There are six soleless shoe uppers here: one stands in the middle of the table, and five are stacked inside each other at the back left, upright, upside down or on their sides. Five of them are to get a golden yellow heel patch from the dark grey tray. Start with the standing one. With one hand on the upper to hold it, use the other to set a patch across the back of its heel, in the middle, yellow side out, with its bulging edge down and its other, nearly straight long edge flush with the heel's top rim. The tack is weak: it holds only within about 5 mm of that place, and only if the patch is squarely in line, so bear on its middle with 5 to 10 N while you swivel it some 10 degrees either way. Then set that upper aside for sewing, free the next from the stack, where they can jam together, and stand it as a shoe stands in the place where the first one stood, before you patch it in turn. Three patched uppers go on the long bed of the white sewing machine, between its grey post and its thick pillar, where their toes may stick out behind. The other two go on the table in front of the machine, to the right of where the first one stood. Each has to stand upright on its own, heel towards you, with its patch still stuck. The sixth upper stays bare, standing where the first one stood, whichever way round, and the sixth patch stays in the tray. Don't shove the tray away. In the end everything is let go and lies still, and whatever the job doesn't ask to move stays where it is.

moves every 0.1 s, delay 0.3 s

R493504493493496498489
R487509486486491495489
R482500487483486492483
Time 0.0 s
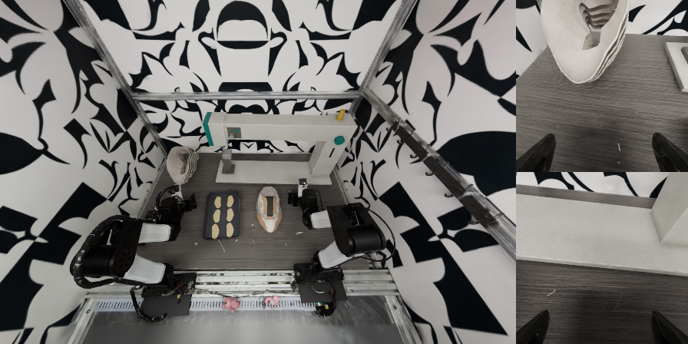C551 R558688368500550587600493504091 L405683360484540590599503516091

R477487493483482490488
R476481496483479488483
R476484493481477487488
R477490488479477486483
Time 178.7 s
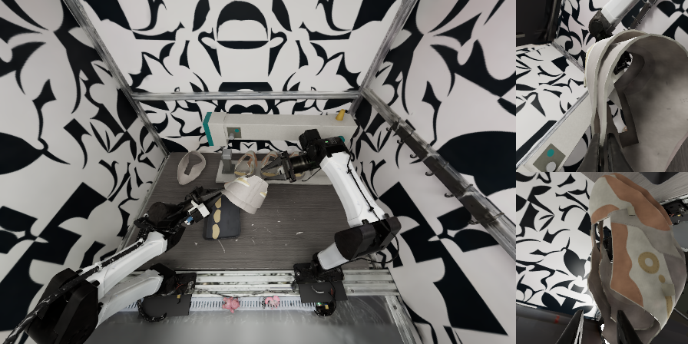C551 R506608334405529487526547416028 L473617326589472535543575450005

R495490516516499507500 L500489503503499499496
R495492517517499506500 L500490503503499499496
R494492517517499506500 L500492503
R495493516516499506500 L500497502
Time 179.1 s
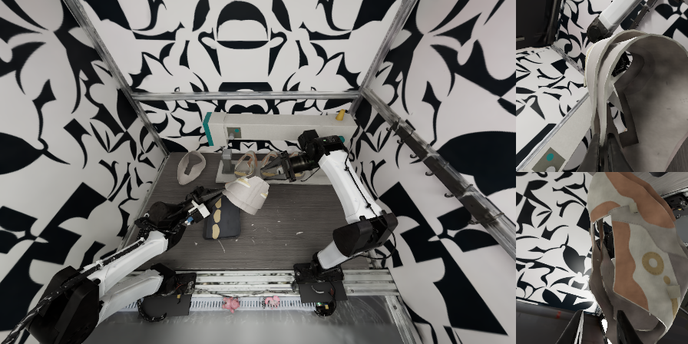C551 R505607334405526485526547416028 L473616325590471533543576451005

R495494516515500505500
R496495515514500504500
R497496513512500503500
R497497510510500502500
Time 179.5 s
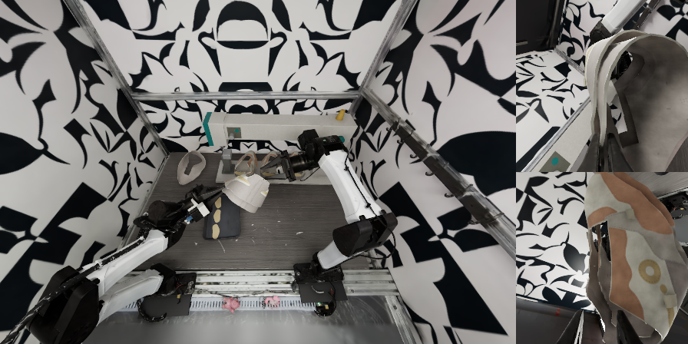C551 R505606335404525485526549417028 L473614326590470533543577453005

R498498508508500502500
R498498507507500502500
R499499505505500501500
R499500503
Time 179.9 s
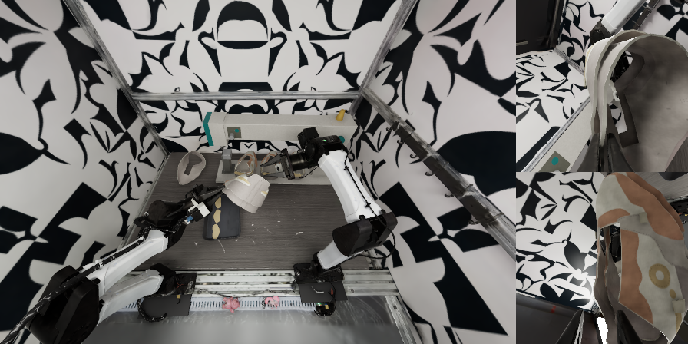C551 R504606337404524486525555420028 L473614326590470533543577453005

hold
hold
hold
hold
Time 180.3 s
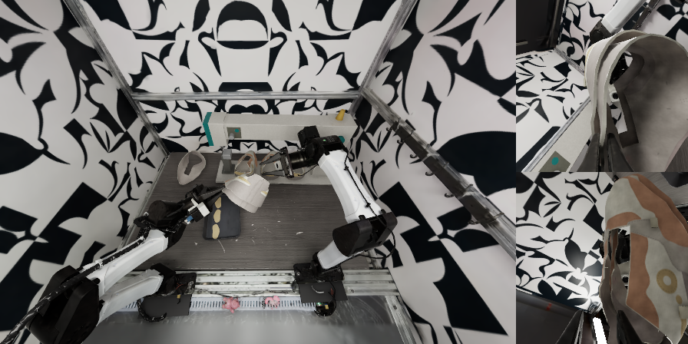C551 R504605338404523487524560424028 L473614326589470533543577453005

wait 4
R490499500502500499493
R479497501505501499493
R474496498505501499492
R476492497505503499500
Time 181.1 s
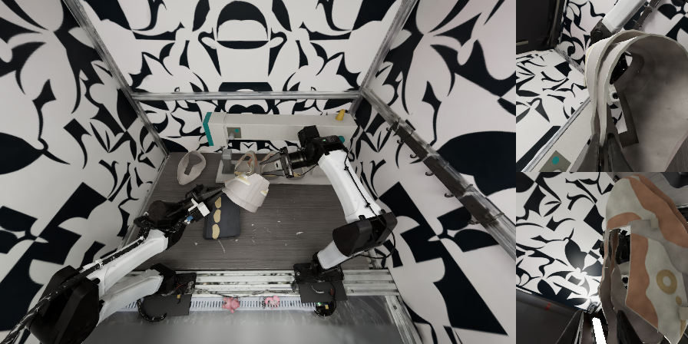C551 R504605338404523487524560424027 L473614326589470533544577454005

R485487500506504500500
R489489501505504500500
R491492501504504500500
R491495499503503500500
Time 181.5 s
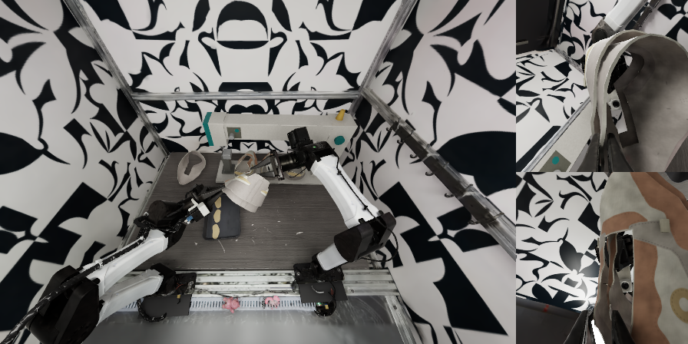C551 R495607336404524484528558423019 L473614326589470533544577454005

R492494498503503500500
R495491499504503501500
R496493497503503500500
R497494495502503500500
